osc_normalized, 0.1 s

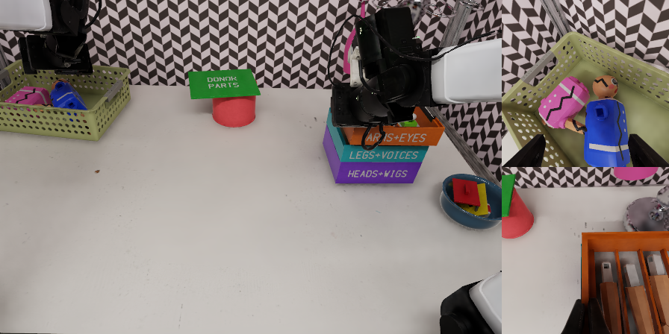R 387 -229 145, 76 1 -65, 0 -100 -1, 6. L 573 361 135, 57 55 -61, 52 -82 -25, 73. Camera -157 -24 480, 76 -5 -65, -4 -100 3

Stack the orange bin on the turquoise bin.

[0.015, 0.003, -0.002, 0.000, 0.000, 0.000, 1.00, 0.000, 0.000, 0.000, 0.000, 0.000, 0.000, -0.55]
